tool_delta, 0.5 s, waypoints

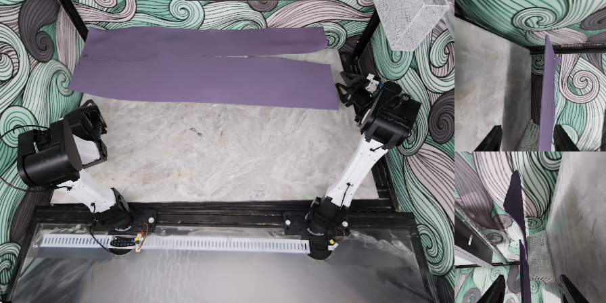R 406 763 687, -51 7 86, 0 100 -8, 51. L -493 755 564, -30 27 92, -1 -96 28, 51. Camera 862, -2 89 46, 100 2 0

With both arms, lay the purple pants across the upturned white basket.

R505485494502503497501 L492504497498493500501
